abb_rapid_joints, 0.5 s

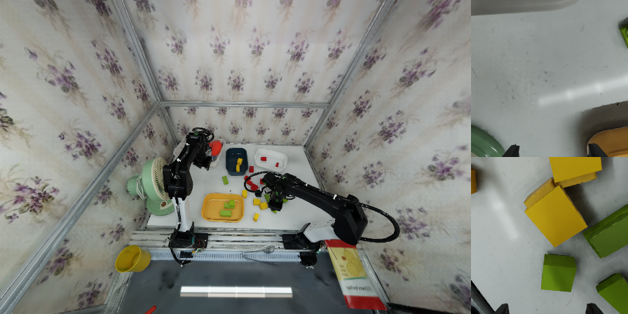R joints 39 82 56 -67 1 -30, 168 -161 87, 0 -1 -100, 94 -33 0, 47. L joints -8 116 111 -86 1 10, 374 256 155, -1 -1 -100, -28 -96 1, 43. Camera -148 66 854, 66 -1 -75, 1 -100 2
T_ROB_R: MoveAbsJ [38.9,82.1,56.5,-66.7,0.6,-30.5], vmax, fine, tool0;
T_ROB_R: g_MoveTo 46.9;
T_ROB_L: MoveAbsJ [-7.7,115.8,110.6,-85.6,1.1,9.8], vmax, fine, tool0;
T_ROB_L: g_MoveTo 42.7;

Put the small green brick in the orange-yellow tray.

T_ROB_R: MoveAbsJ [34.3,79.2,53.0,-65.9,0.8,-27.3], vmax, fine, tool0;
T_ROB_R: g_MoveTo 46.8;
